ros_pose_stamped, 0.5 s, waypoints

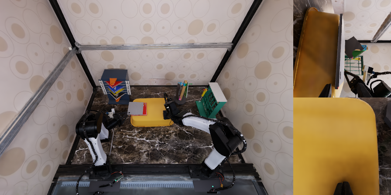R 384 -105 84, 67 9 -74, 12 -99 -2, 0. L 364 214 88, 67 -74 -8, 4 -7 100, 37. Camera -123 54 879, 64 0 -77, -1 -100 -1
right_pose: {position: {x: 0.3839, y: -0.1051, z: 0.0842}, orientation: {x: -0.931, y: -0.053, z: -0.360, w: 0.029}}
right_gripper: {position: 0.0000}
left_pose: {position: {x: 0.3640, y: 0.2139, z: 0.0885}, orientation: {x: 0.686, y: 0.261, z: 0.248, w: 0.632}}
left_gripper: {position: 0.0367}

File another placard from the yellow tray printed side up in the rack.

right_pose: {position: {x: 0.3780, y: -0.1084, z: 0.0764}, orientation: {x: -0.936, y: -0.055, z: -0.347, w: 0.025}}
left_pose: {position: {x: 0.3858, y: 0.1936, z: 0.0794}, orientation: {x: 0.687, y: 0.264, z: 0.243, w: 0.632}}
left_gripper: {position: 0.0263}
